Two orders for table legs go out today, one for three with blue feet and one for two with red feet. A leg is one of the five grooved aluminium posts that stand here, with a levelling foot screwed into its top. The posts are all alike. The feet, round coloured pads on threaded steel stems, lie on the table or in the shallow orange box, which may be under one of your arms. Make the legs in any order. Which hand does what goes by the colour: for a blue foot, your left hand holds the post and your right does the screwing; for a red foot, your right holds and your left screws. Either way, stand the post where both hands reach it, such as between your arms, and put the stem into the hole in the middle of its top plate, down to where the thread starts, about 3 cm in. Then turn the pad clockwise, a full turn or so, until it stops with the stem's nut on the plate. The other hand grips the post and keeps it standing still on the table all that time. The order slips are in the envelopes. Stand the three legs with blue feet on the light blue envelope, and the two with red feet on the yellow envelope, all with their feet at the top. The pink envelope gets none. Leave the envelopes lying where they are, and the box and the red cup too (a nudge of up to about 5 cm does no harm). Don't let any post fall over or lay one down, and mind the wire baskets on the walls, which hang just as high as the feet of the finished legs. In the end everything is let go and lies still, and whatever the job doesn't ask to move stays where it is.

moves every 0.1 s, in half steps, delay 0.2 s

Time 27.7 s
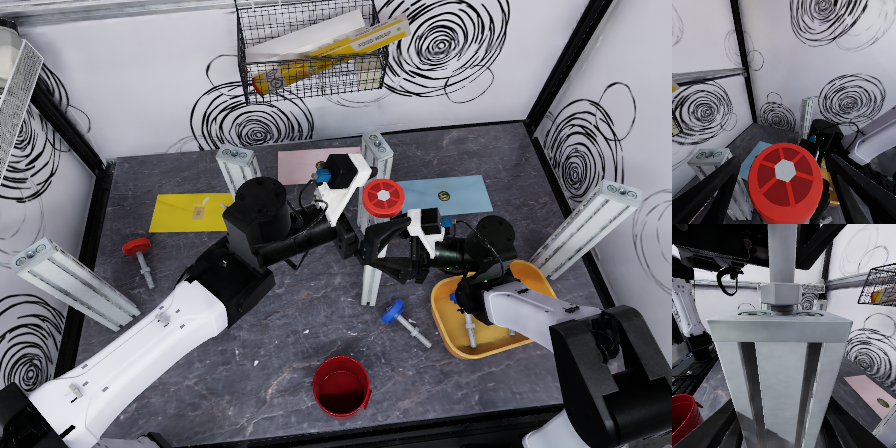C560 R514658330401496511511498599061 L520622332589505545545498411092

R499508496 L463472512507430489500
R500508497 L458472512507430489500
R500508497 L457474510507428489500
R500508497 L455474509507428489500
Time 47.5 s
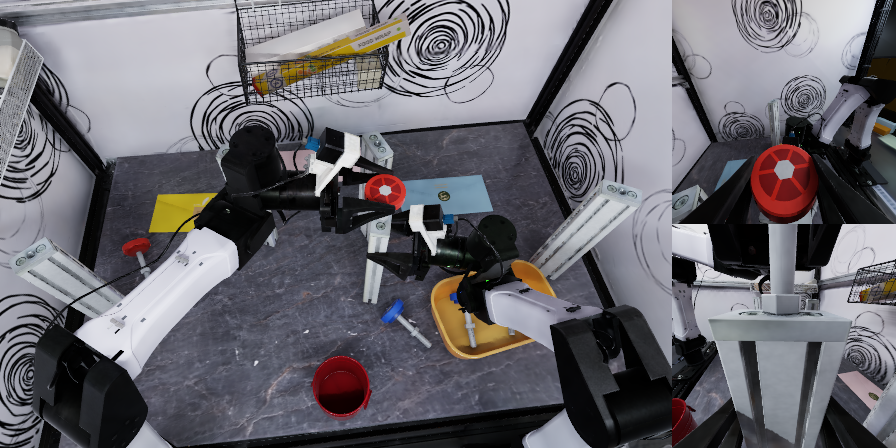C560 R515658333401496516516499599061 L520622333600501501501500400062

R500472497508496504530 L456498498
R500470497507498505523 L443522498503504497500
R500468500507500505500 L434548496503506497500
R500466503507502505500 L451536489505508496500
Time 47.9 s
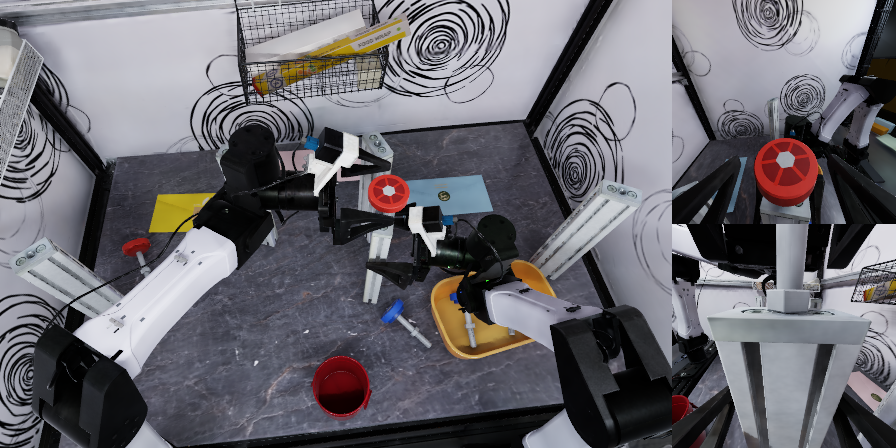C560 R515658332401496514514499599089 L520622333600502500500498400092

R521468500507502505500 L464538486508512494500
R543468498505504506500 L470540483514514491500
R547470494507504505500 L472548485512514493500
R565470490507506505500 L471562493509514495500
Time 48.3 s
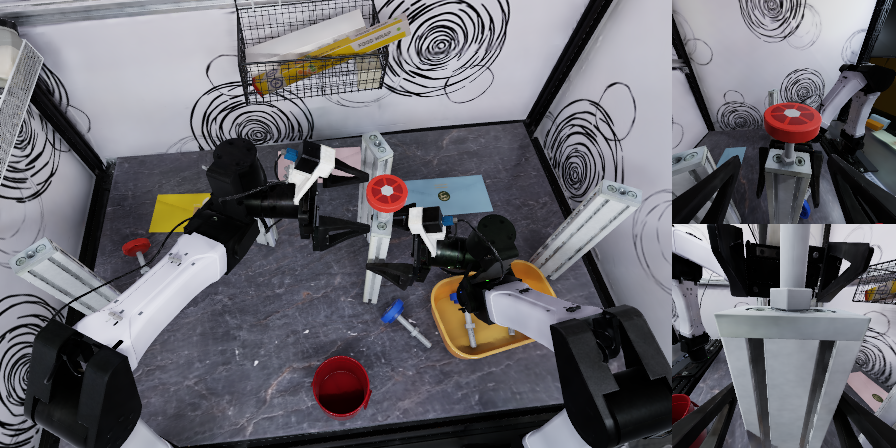C560 R515658332401496514514499599089 L512632334600502499499495400092

R572466484509506505500 L472570498506514495500
R567466483509506505500 L475566495505512496500
R558472482508514504500 L481568495505510496500
R547478484507520502500 L486560493507508496500
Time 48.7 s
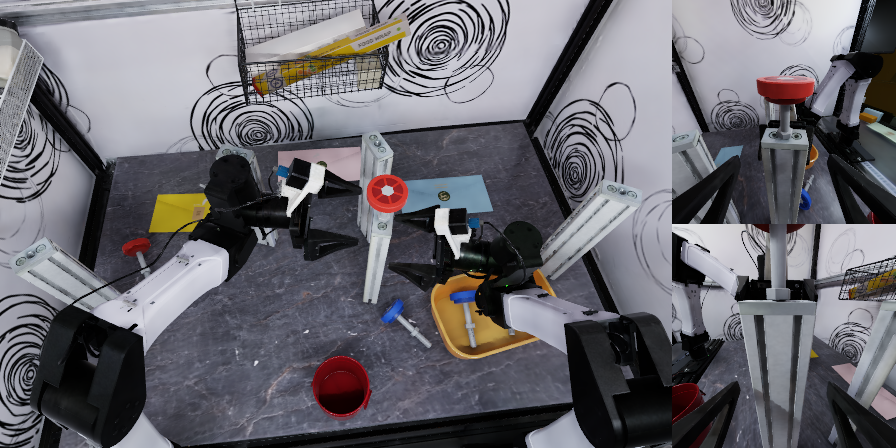C560 R526659332402496518518500598089 L509641334600500494494497400092

R538480486506520500500 L491550492507508496500
R534480497506526500500 L491548492506506498500
R529488504504530502500 L492542494506504498500
R528492505501532502500 L492540494
